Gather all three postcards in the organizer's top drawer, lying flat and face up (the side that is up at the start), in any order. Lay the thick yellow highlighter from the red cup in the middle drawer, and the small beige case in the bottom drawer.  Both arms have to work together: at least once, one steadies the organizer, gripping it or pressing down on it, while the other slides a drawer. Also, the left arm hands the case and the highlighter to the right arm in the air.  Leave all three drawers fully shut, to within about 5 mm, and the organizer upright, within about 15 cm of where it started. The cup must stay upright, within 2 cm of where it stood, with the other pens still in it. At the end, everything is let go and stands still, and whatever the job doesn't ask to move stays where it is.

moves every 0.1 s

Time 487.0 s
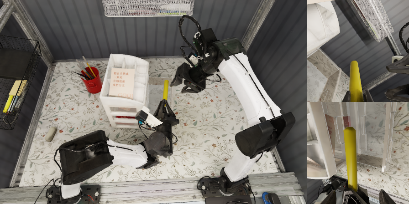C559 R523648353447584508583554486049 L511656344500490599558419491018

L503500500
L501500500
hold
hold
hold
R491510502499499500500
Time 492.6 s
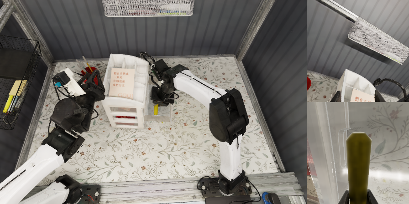C559 R504694361471596505595529493018 L449626354506491599587453490043

R501503498498501499514 L473531496492502509506
R501502498499501499512 L465538496491500511500
R501500498 L472529496493499508500
R501499498 L478529495493501507500
R501499498 L477533494492501508500
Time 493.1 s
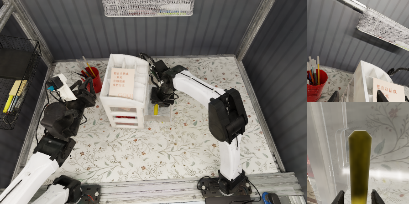C559 R504695361472596505595528492030 L439636353509500600592461492047

L469539493490500509500
L475530494492499507500
R504488498501500503500 L479531492492500506505
R507478497503501505500 L479535491492501506500
R509467498505501508500 L472542490490500507500
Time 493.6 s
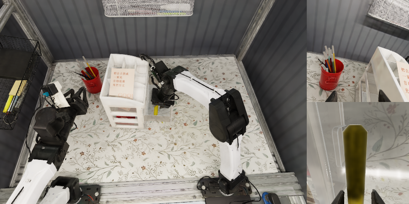C559 R506695359472596504596528491030 L429647351508510599595468496051

R506466499506501508500 L478531492492499505500
R507458502508501511500 L482530491492500505500
R508456501509500512500 L481533489492501506500
R509452500509499513500 L474540487491499507500
R505459503509499512500 L479533489492499505500
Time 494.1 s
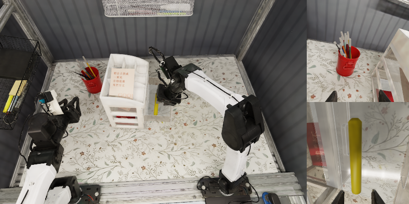C559 R510683358464593511592537491030 L419660348505521598597475500051

R509461500509497513494 L483532488492500505500
R515465495509496513494 L482532487492501505500
R521462493510495515500 L475539484491499506500
R514464498510495513500 L482531487492499504500
R516469502511495515485 L485531485492501504506
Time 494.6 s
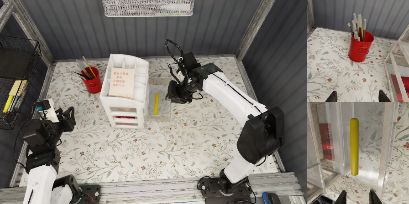C559 R518673356453587516587548493021 L412671343504530595598481502053

R522478503512496515485 L483531484492501505506
R530483501512496517492 L477539480490500505500
R522480504512497514500 L484534484491500504500
R513488505512497515500 L487533483491502504500
R508502504511497515500 L485533480490503505500
